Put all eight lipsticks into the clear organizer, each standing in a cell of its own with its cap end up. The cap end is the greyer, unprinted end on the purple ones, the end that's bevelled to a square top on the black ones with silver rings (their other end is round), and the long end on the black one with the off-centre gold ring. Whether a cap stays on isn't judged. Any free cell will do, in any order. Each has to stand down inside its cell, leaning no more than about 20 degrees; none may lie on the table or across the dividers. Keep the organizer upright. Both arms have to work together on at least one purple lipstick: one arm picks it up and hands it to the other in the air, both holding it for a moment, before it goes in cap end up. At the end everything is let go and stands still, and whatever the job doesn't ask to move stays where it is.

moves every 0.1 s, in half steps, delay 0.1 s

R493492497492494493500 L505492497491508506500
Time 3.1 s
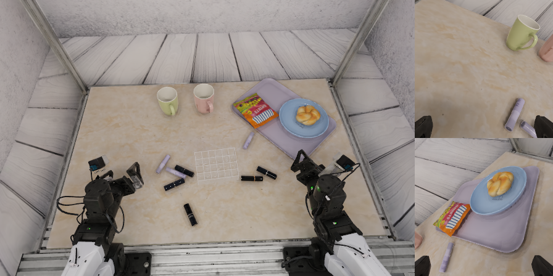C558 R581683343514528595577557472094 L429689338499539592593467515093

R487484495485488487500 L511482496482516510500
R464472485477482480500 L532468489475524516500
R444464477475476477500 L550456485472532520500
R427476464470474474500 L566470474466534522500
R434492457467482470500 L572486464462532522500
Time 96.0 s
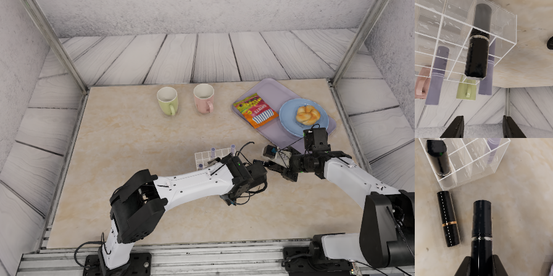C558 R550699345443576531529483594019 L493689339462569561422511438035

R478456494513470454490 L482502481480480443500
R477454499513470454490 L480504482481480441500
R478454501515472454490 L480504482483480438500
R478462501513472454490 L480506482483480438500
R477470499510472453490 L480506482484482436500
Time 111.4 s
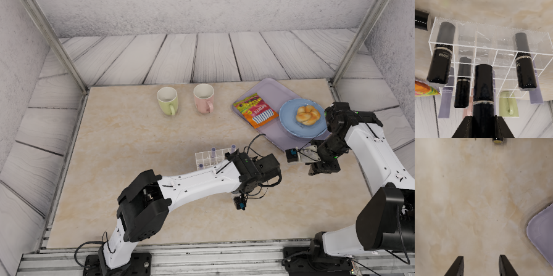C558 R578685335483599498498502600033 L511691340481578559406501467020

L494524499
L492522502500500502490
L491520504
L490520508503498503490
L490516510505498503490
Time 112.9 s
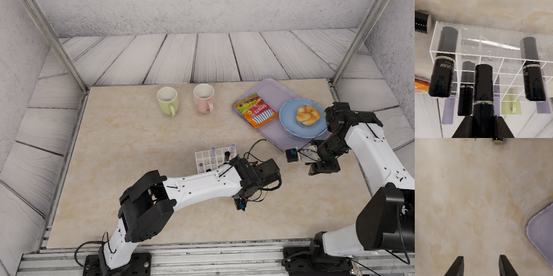C558 R578685335483599498498502600033 L512693341481574565405503468020

L486560491486498503490
L485560489484498503490
L485560487484498503490
L483560485482498504490
L483560485482498504490
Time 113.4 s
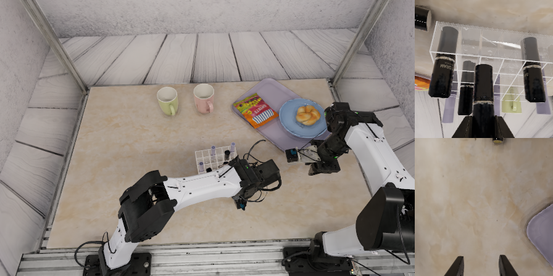C558 R578685335483599498498502600033 L512694342481572567405504468020

L485558485480498504490
L484558483480498504490
L484558483480498504490
L485558485480498504490
L485558485480498504490
L485558485480498504490
L486558484482500504490
L486558484482500504490
L485556485480500504490
L486556483480498504490
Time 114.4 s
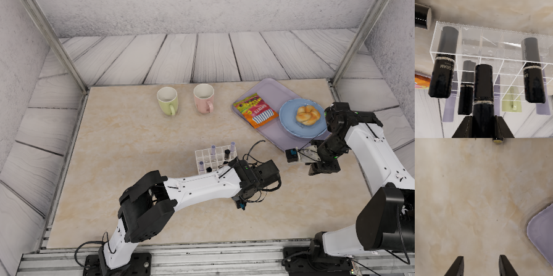C558 R578685335483599498498502600033 L512694342481571568405505468020

L486556483478498505490
L486556483478500505490
L486556483478500505490
L500500500500500500490
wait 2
L500504498
L500488498
L500474500
L500452500
L500430502
L494442493492500502490
L486464483484498503490
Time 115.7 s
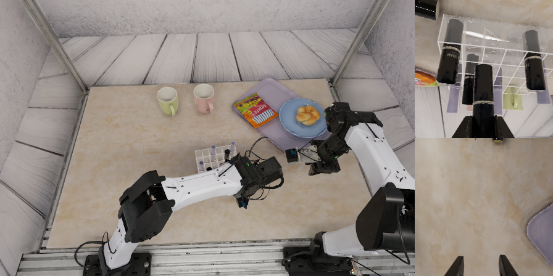C558 R578685335483599498498502600033 L514689342482572567405506468020

L481484479485498505490
L482496483487498505490
L486502491491498504490
L491504496494498501490
L491506498494498501490
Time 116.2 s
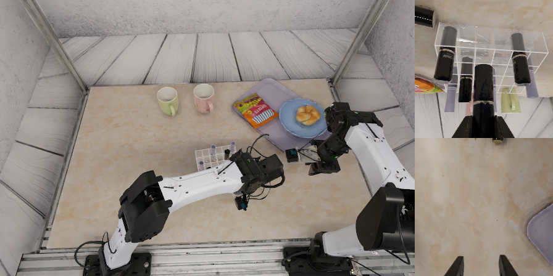C558 R578685335483599498498502600033 L512689339480577560405500469020

L491506498
L490504500496496501490
L490502500
L488500502
L488496502
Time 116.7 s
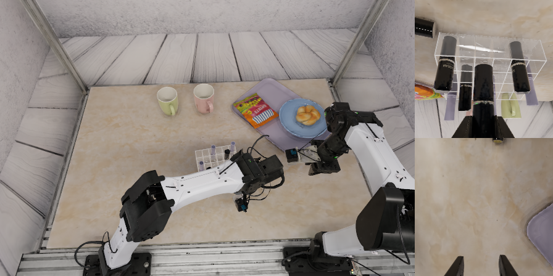C558 R578685335483599498498502600033 L513691338480579558405499469020

L489492504
L489492504
L490492502
L492492502
L496492501
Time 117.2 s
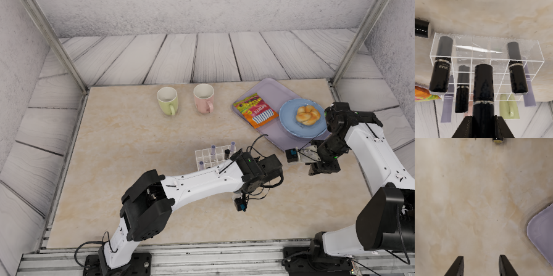C558 R578685335483599498498502600033 L511691339479580557405498468020

L498492500
L498492500
L498492502
L500492502
L500492502
L498492502
L500492502
L500492502
L500494502
L500494500
L500494500
L500494500
hold
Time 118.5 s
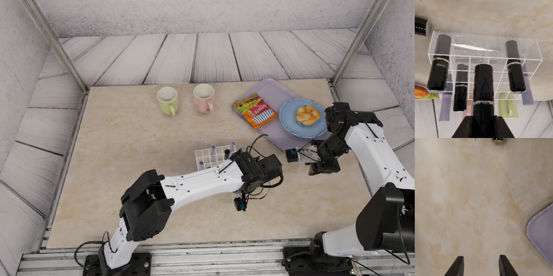C558 R578685335483599498498502600033 L511690339479579557406498467020

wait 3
L501504504
L500506508500500498490
L501508512
L501510514502502498490
L502512512
L504512509
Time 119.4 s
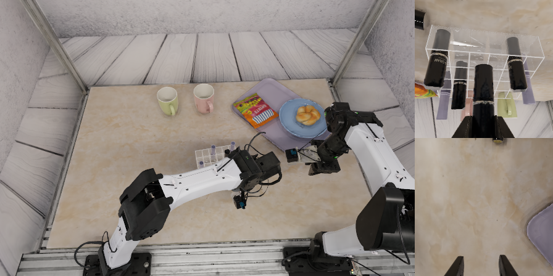C558 R578685335483599498498502600033 L510691340479579557406499466020

L506508511
L506506511503502497490
L506508507
L505510505
L505512505
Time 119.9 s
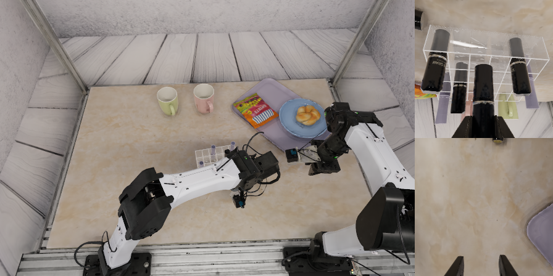C558 R578685335483599498498502600033 L510692341479579558406500466020

L505514505
L505516505
L505514505
L505512505
L503510505
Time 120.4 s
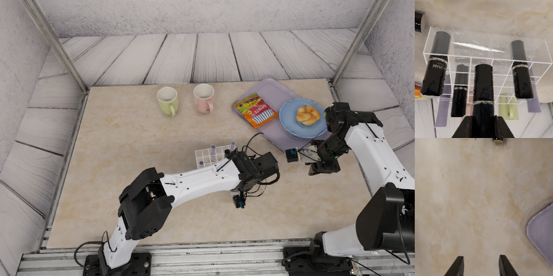C558 R578685335483599498498502600033 L510693342480579559406501466020

L503510503
L503510503
L502510502
L502508502
L502506502
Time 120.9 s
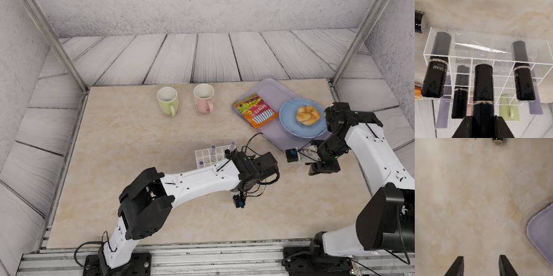C558 R578685335483599498498502600033 L511694342480578559406501467020

L502504502
L500504502
L500504500
L500504500
L500504500
L500504500
L500504500
L500504500
L500504500
L500504500
L500506500
L500510500
L500508502502500500490
L499508506504500501490
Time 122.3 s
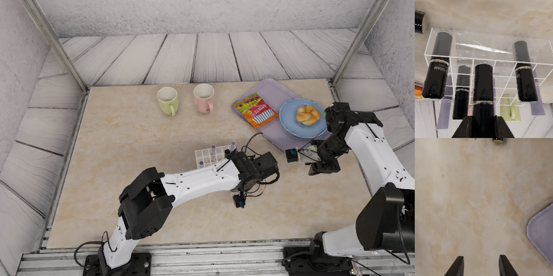C558 R578685335483599498498502600033 L511694342481578559406501467020

L498508509
L498506511506500501490
L497510507
L499512504
L500514502
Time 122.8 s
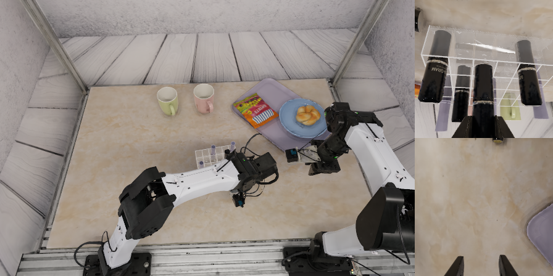C558 R578685335483599498498502600033 L510695343480577561406502467020

L502516502
L500516502
L500512502
L500506500
hold
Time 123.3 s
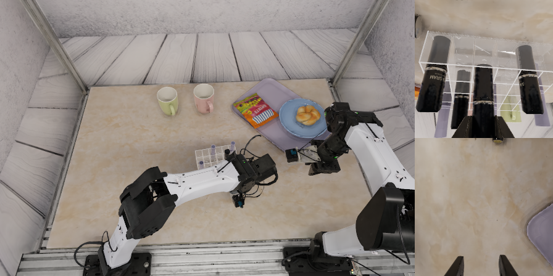C558 R578685335483599498498502600033 L511697344481577561406502467020

hold
hold
L502510498
L501514496498500502490
L501516496
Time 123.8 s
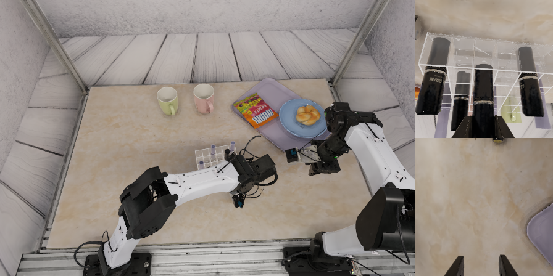C558 R578685335483599498498502600033 L510697344480576561406502467020

L503518495
L503518495
L503518495
L503518495
L503512495
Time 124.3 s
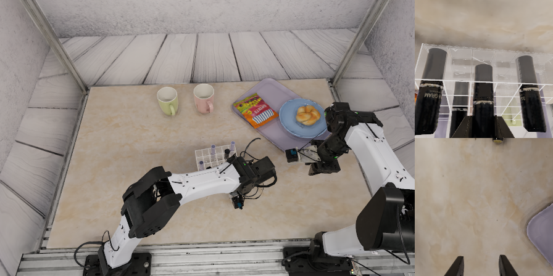C558 R578685335483599498498502600033 L510701344479576561406501467020

L503508495
L503502495
L503502495
L503502495
L503502495
L501502496
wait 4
R500498500499500504500 L500500498500500498514
R498494500500500508500 L500500498498500498514
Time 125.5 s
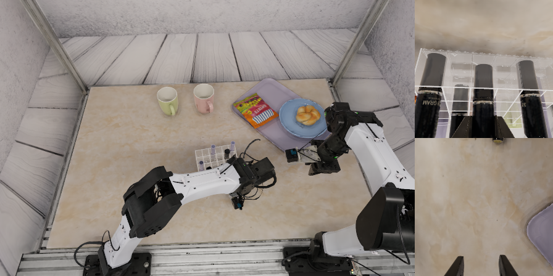C558 R578685335483599498498502600033 L510702344479576561406501467021

R494490501499502515500 L500500498498500498511
R488488502500500518500
R480490504501500522500 L504478499
R477492505501498524500 L502460500
R473496506499498525500 L504434499
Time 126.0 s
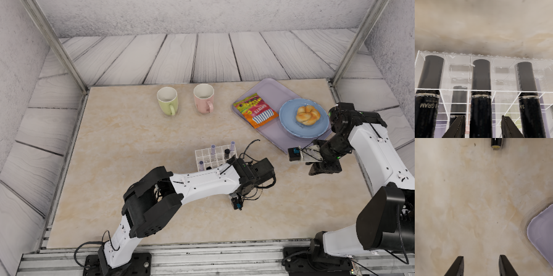C558 R577684335477597499500501600033 L510702343479577561406500467032

R471498506499500525500 L504412499
R467504507499500525500 L498420498496492491500
R464508506499500525500 L487436495491482486500
R462514506499500525500 L467450489485472479500
R463518508497500525500 L450456488482462473500
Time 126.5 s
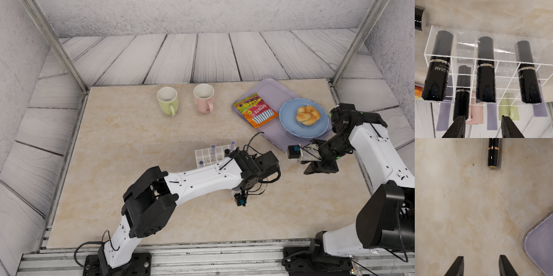C558 R573684335466594499500501600033 L511694343478578558407502463032

R459520511500500527500 L427458485481458469500
R460522513500502527500 L414458481483458467500
R467516509500502520500 L434466479487470476500
R468514511500502518500 L437474481487474476500
R466514511502502518500 L437482481487474476500
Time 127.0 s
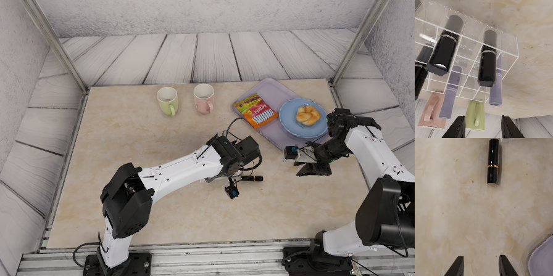C558 R569688336456590499501502600033 L497689342478586546419509442032

R465516509500502518500 L432488478485474479500
R465518507498502519500 L427478485489472476500
R465516509498502519500 L427476485490474473500
R463518510498502519500 L424482481488476474500
R463518510498502521500 L423482484490476473500
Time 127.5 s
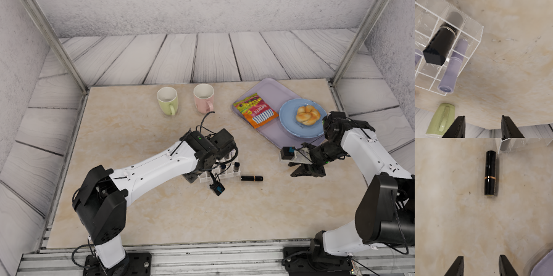C558 R565691336450586500501501600033 L481689339478592534431511428032

R463518510498502521500 L427484485490476473500
R465518509500502520500 L429486484491478475500
R465518507500502520500 L429486484491478475500
R465518507500502520500 L427488483491478475500
R465518509498502519500 L429488482491480475500
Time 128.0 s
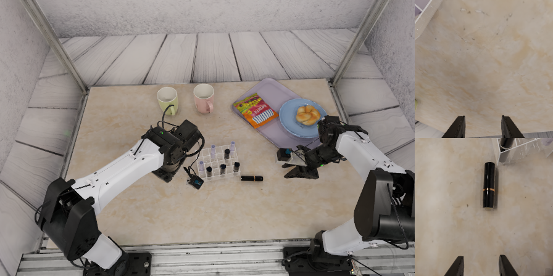C558 R561695337443582500501501600033 L463688337483596524449512415032

R465518509498502519500 L429488482491482475500
R465518509498504521500 L429490482488482474500
R467516507498504521500 L432492480489484476500
R467516509498504521500 L432492478486484474500
R467516509500502520500 L435494475486484474500
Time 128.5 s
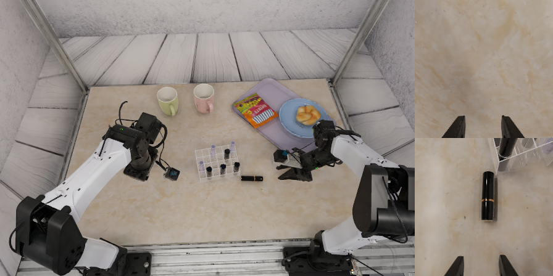C558 R557699337437578500502502600033 L445688335491598516468512406032

R469516509500502520500 L446492477489488476500
R473514506498502521500 L458494476489488476500
R475512507498502521500 L471492478491490475500
R475510507500502518500 L475492479491490477500
R477508505499502516500 L482492481492492479500
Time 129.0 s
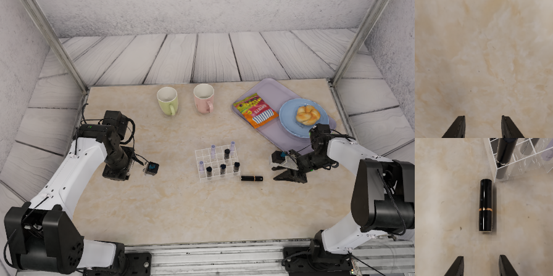C558 R554702338431572501503501600033 L431688333500600508485508401032

R480504504499502515500 L495490487495498485500
R482504504497500515500 L498490490494496483500
R482506502497500515500 L498490492494494483500
R482508502497500515500 L495490495494490481500
R484508501497500515500 L495488497496490482500
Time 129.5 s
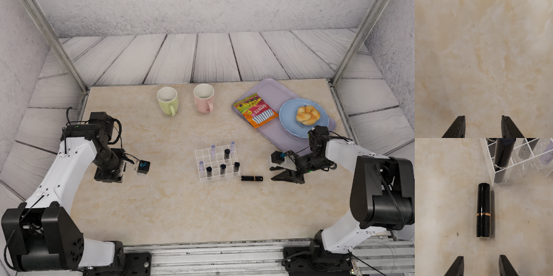C558 R552704338428569502504501600033 L427688330506600503494503400032

R484506501499500515500 L498486498496492482500
R484506501499500516500 L502486500496490482500
R485506499499502516500 L504486501494488481500
R488504501499502515500 L508486500496492482500
R488502501499500513500 L510486500499496486500
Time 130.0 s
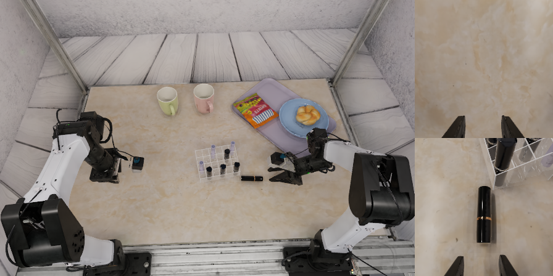C558 R551705338425566502504502600033 L424689330512599500502499400032

R491498504498500511500 L512486499500498490500
R490498502498500509500 L512486499502500491500
R493498504500500508500 L511486502502500491500
R493496504500500508500 L511486502502500491500
R495498503499500506500 L509486502503500493500
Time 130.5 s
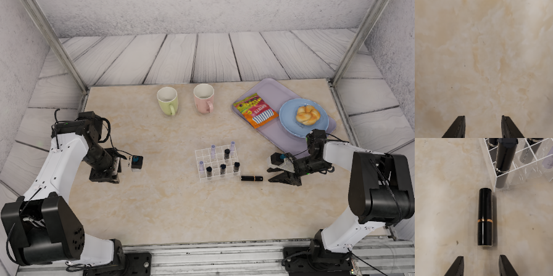C558 R550706338423564501504503600033 L425688330515599499503498400032

R495498503 L506490501
R497498503 L504496499
R499498504 L500496498
R500498502
hold
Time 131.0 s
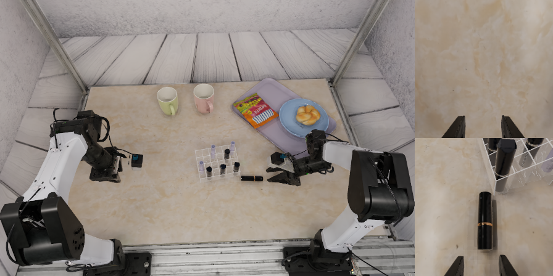C558 R550706338422562501504503600033 L426687330518598499504498400032

hold
hold
R499502504502502500507
R495508507500502500507
R485520507
R476528503
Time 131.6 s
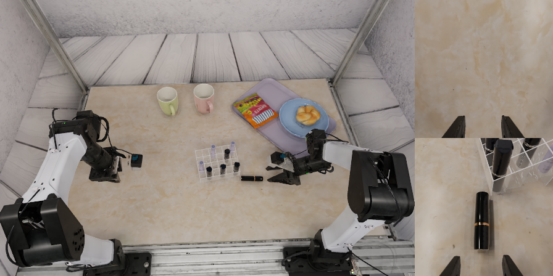C558 R550706339422562502504501600039 L426687330518598500504499400032

R475526497
R476526495
R479524496
R479526496
R480524494
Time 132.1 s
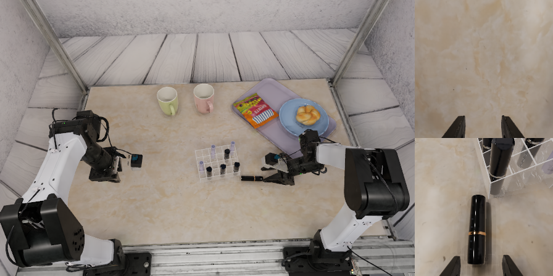C558 R546710340422562503504501600039 L426687330518598500504499400032

R484522493
R484520493
R488518492
R488518492
R488518492
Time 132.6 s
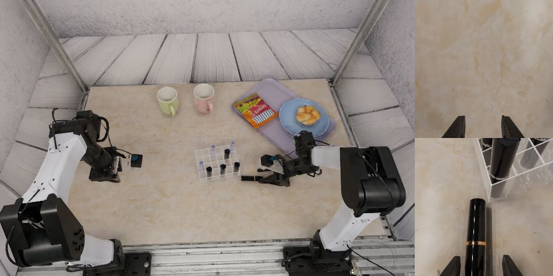C558 R543712341422562503504500600039 L426687330518598500504499400032

R490516490
R492512490
R496510491
R498508490
R498508488
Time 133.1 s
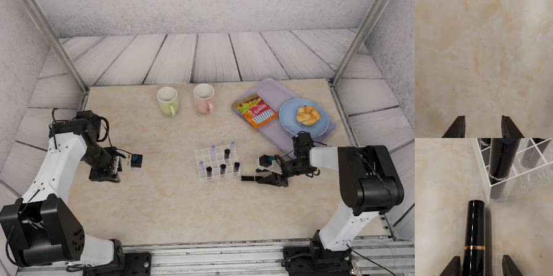C558 R542713341422562503505501600039 L426687330518598500504499400032

R498508488
R498508490
R499506494
R499504496
hold
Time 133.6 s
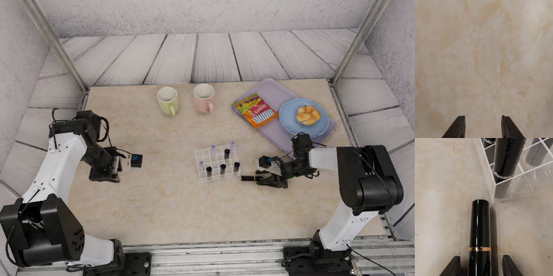C558 R542714339422562502505503600039 L426687330518598500504499400032

hold
hold
hold
R502500502502500500473 L508492500503506495500
R500500502502500500473 L516482499506512489500
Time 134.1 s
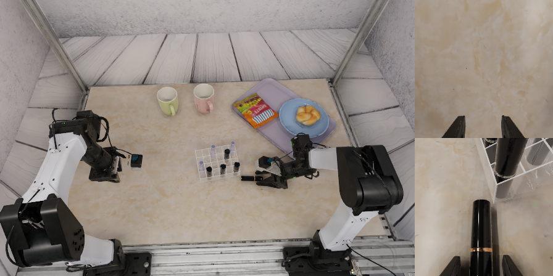C558 R542714339422562502505504600033 L426687330517598500503499400032

R502500500502500500485 L540470494510520481500
R502500502502500500493 L565464486513526477500
R502480500500500500493 L586464482513528473500
R500460500500500500493 L602468478511528473500
R500456502 L584480480503520477500
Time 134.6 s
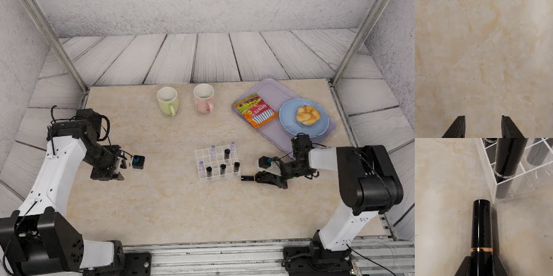C558 R542714339422562502505504600019 L433681330524597506491509401032

R490440502497504507490 L583486478501516477500
R479434498491508516490 L587490475499514478500
R477442497489508517504 L577494478500510482500
R456440487487510523500 L575496480500508482500
R440438478485512526490 L572498485500506482500
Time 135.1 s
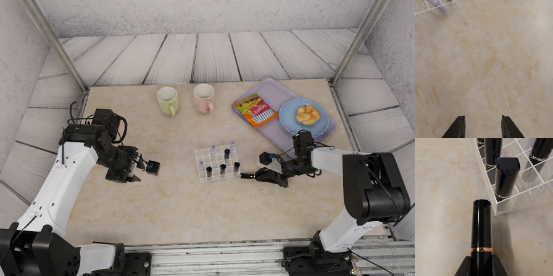C558 R540707338420559502508508599019 L447677327533594507479515404032

R428436470483512528490 L577500486500508482500
R423434473485514528504 L578500483500508482500
R421436482487514527500 L579500485502508481500
R419440484487516527490 L579500485502510479500
R417440487488516529490 L581502487502510479500
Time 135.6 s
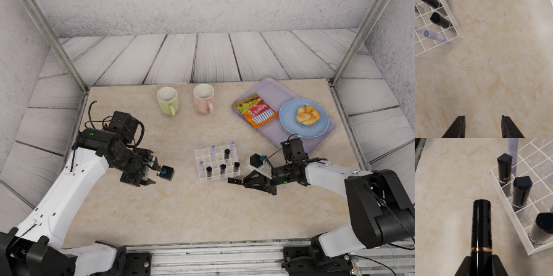C558 R526700329414550500512521597019 L460675324540591507471520406032

R416440489490518529504 L581504487502510479500
R417438493492518528500 L583504486504512479500
R418438499496520528490 L576506490504512479500
R426440508498522527490 L564508493504512479500
R435442512500522527504 L554508495502510481500
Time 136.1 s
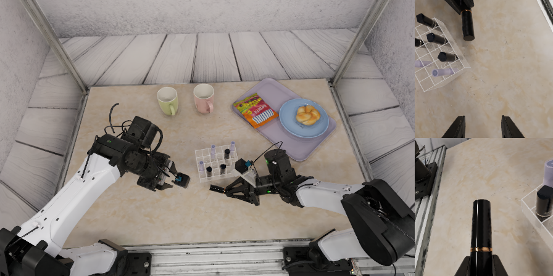C558 R511696320408540498513536593019 L473675322548588507464526411032

R446446517501522524500 L548508494502510481500
R455454520502520520490 L542506495501508484500
R463460520505516515490 L536508494499506486500
R469466519507512513504 L529508494499506488500
R475470518508510510500 L525510493498506488500
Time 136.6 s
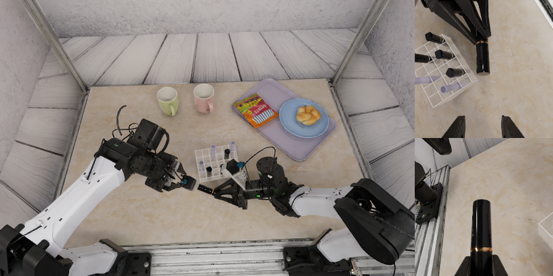C558 R502692318405532502516541590019 L479676322553584507461532413032

R477472515510510508490 L521512492498506488500
R476470513510508508490 L521510492498506488500
R474468514512508508504 L521510492498508490500
R477468517512508510500 L521508492500508490500
R482468520512508510490 L519508492498506490500
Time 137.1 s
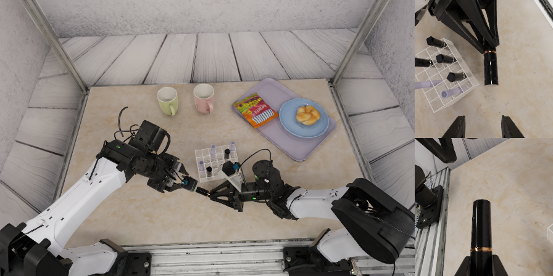C558 R499692316405533503517543589019 L480677322555583507461533414032

R485466524512506510490 L516508490498506492500
R487468523512506510504 L516506490498506492500
R486468521512506510500 L514506491496506493500
R486468521512506510490 L514506491496506493500
R488470519512504508490 L512504491497504495500
